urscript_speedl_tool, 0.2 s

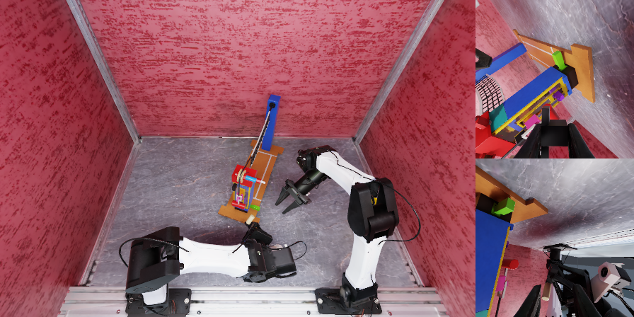R 167 752 400, -65 65 -40, 58 9 -81, 30. L 61 766 324, -1 50 86, -51 74 -44, 24. Camera 893, 1 77 64, 100 -1 0

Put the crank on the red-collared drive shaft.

speedl(in_tool([-0.025, -0.018, 0.067, 0.03, -0.54, 0.49]), a=5) # right
rq_move(168) # right
speedl(in_tool([0.002, 0.000, -0.001, 0.00, -0.02, -0.01]), a=5) # left
rq_move(255) # left
